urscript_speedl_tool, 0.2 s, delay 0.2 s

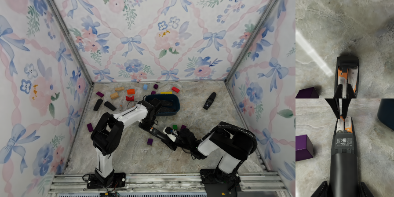R 90 865 345, -73 50 46, 53 0 85, 39. L -19 830 407, -1 100 9, 51 -8 85, 7. Camera 882, -2 80 61, 100 2 0

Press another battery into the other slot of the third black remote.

speedl(in_tool([0.000, 0.000, 0.000, 0.00, 0.00, 0.00]), a=5) # right
rq_move(255) # right
speedl(in_tool([0.000, 0.000, 0.000, -0.01, 0.00, 0.02]), a=5) # left
rq_move(239) # left
